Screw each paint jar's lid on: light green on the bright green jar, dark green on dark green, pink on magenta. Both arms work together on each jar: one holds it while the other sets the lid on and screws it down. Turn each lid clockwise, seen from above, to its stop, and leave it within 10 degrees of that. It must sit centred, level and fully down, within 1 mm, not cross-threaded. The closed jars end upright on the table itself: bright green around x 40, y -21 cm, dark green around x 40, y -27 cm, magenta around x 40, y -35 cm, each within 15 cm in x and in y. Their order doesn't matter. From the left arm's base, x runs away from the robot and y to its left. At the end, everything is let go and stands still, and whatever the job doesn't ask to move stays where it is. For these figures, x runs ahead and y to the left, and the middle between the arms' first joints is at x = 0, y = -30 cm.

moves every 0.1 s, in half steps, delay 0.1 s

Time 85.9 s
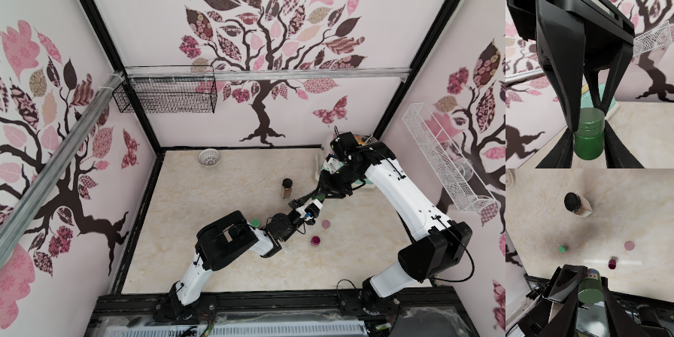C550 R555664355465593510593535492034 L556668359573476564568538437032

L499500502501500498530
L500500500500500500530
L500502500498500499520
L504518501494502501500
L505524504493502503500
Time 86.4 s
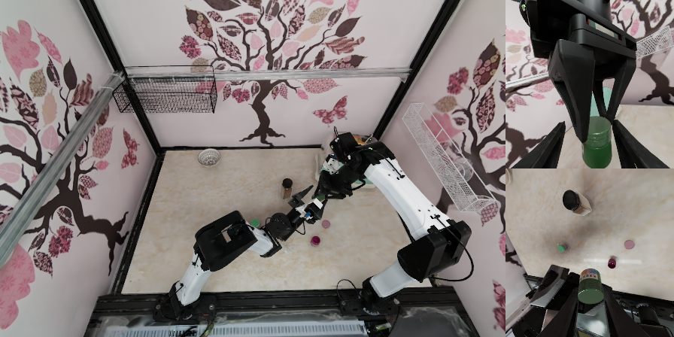C550 R555665355466594509593535491034 L556665358572472563569539439061

L505524504493502503500
L490520483493502503500
L476518465493502503500
L446510461493494503500
L427486465498488499500
L422468475502484494500
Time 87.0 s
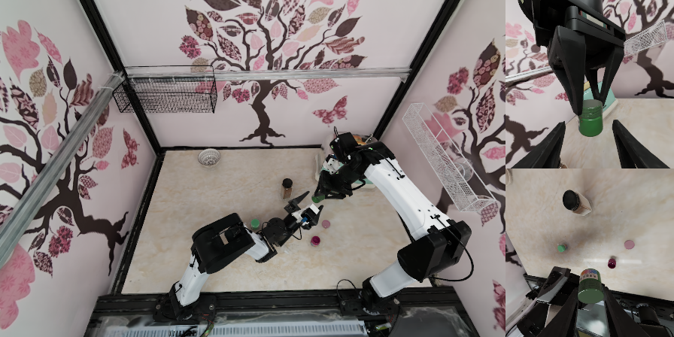C550 R555665355466594509593535491034 L551669354572477565568539438061

R508500513 L417468495505482494500
R518502523 L415480508502480497500
R525504533 L409488516503478500500
R522504531 L427492519502480501500
R500518524504488495490 L427490526502480501500
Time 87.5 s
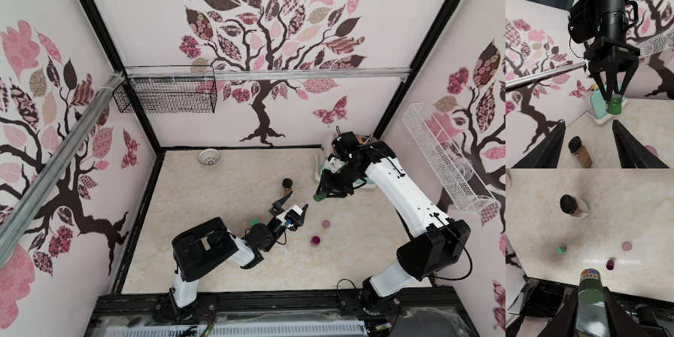C550 R557666357466594509593535490034 L536663353564474572576536446061

R478532516504480491490 L423492528502480501500
R467546518507476487490 L409496533500478503500
R475544514504480488490 L431498524502484504500
R471552509502480487490 L435500525502484504500
R462556505503478485490 L432504530501484506500
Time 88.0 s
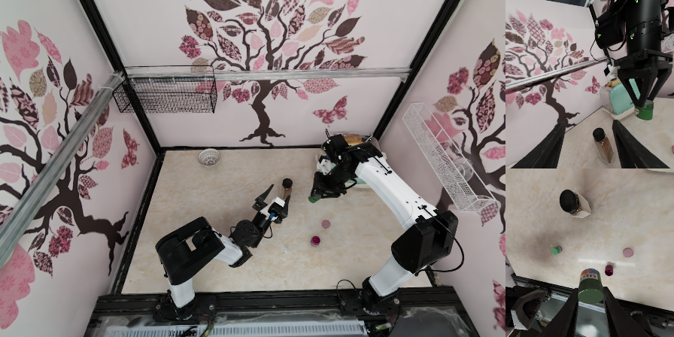C550 R553672359470595507595530499034 L521660358554472580583536456061

R447566499503474482490 L418508539499480504500
R460554501503478485490 L437504529499486504500
R463554503503480485490 L443506528499488504500
R462554505504480484490 L440510528499488504500
R451566499503474482490 L425514539498484506500
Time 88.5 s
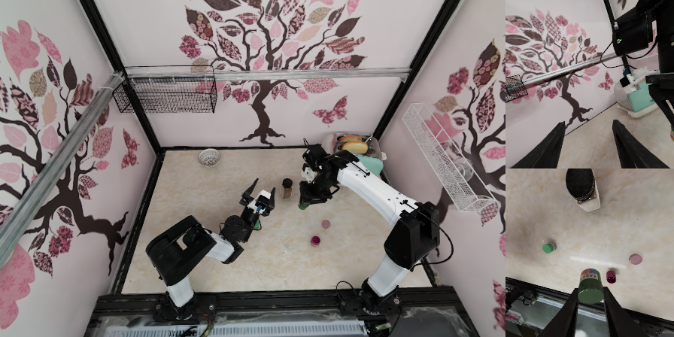C550 R544682357477597504597522513034 L508659366543472585587536467061

R463556500501480486490 L445512529499488504500
R466556500501480486490 L446510527498490503500
R463556500502478484490 L445510529498490503500
R451566497501474481490 L428512539498486503500
R461554496499478484490 L445512529498490503500
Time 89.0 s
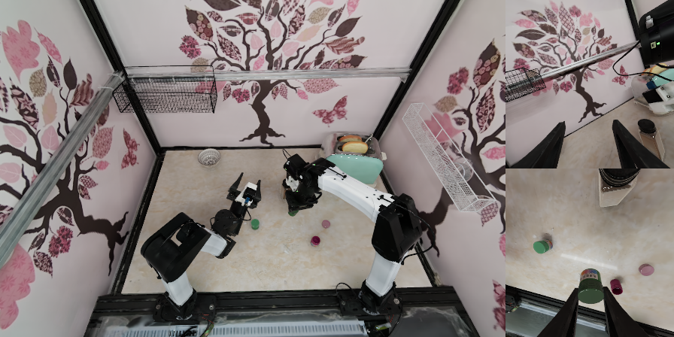C550 R536691356485599502596514525034 L496660373534472590590537477061

R464552501501478486490 L450516528496490502500
R463546508502478487490 L448520531496490502500
R455548507502476487490 L440522538494488501500
R458544504501478488490 L447524536494490501500
R475540504500484490490 L463526530493494503500
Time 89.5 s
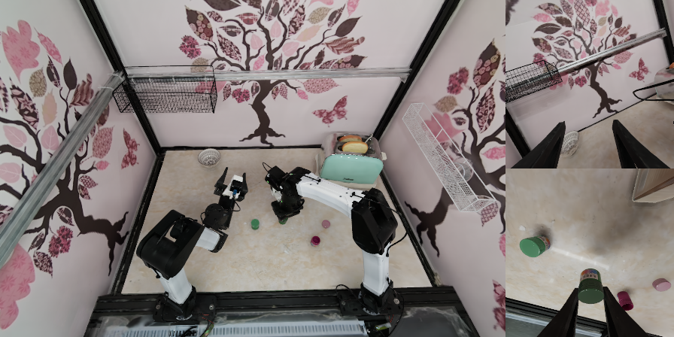C550 R526704353495600498592506540034 L481660380522472593592537490061

R487534508503488492490 L475524528496498502500
R493530510502490494490 L476520527496498502500
R494530508502492494490 L480522525
R498530503499492494490 L485520521494500501500
R499528502499492494490 L489520519494500501500
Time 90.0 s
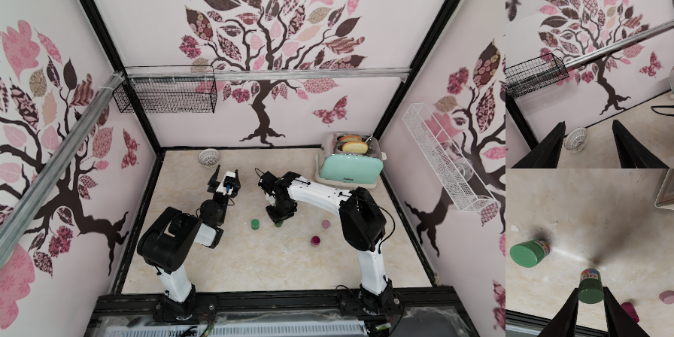C550 R523710354498600498589503545034 L474661385517472595593537494061

R500526500499492494490 L490520517
R502530497497492493490 L489524519494500501500
R504532495496494492490 L487524518494498501500
R506530495496494492490 L491522516
R506524495496494492490 L496518512
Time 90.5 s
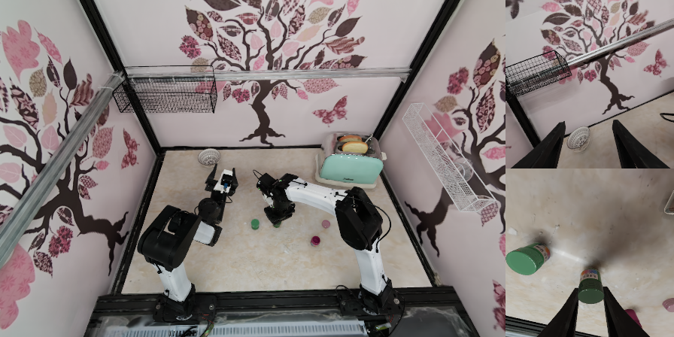C550 R522713354498600499588503547034 L472662387515473595593537496061

R508518496497496493490 L497518510
R509516494497496493490 L499518509
R509516494497496493490 L499520509
R509516494497496493490 L499520509
R508512496496496495490 L500516507
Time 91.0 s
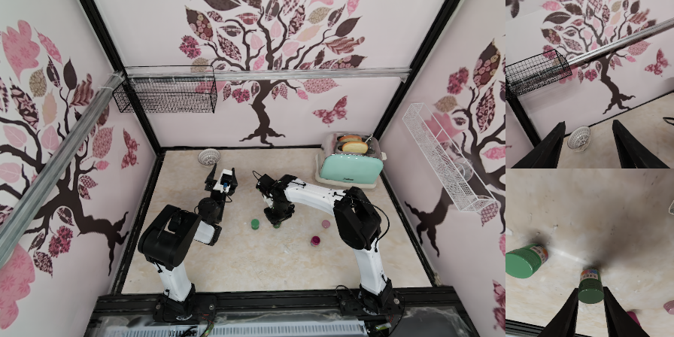C550 R522714355498600499588502547034 L471662387515473595593537496061

R505508496 L502508504
R504504498
hold
hold
L499504502
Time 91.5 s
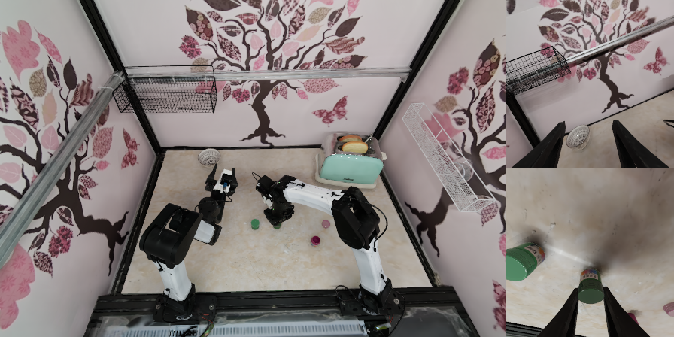C550 R522715354500600498587501549034 L471663388515474595593537495061

hold
hold
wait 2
R501502498498502499528
R501502498498502499528
R501500498498502499520
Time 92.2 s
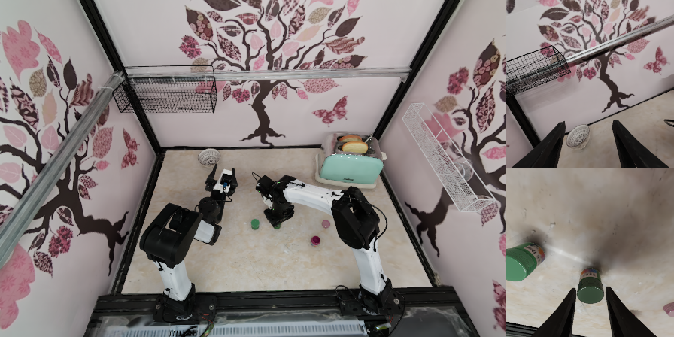C550 R522716354500600498587501549051 L471664388515474595593537495061

R500494500
R499492502
R499492502
R498472503
R498454503
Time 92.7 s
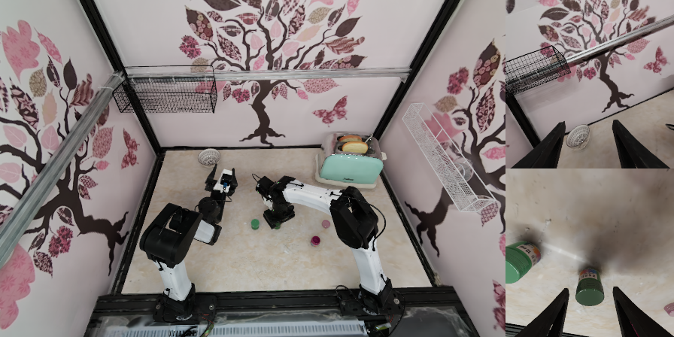C550 R523716354501600497587501549061 L471664388515474595593537495061

R511430498503500502500
R527414490503498502500
R553426474503496502500
R571440467505494504500
R579464463503494502500
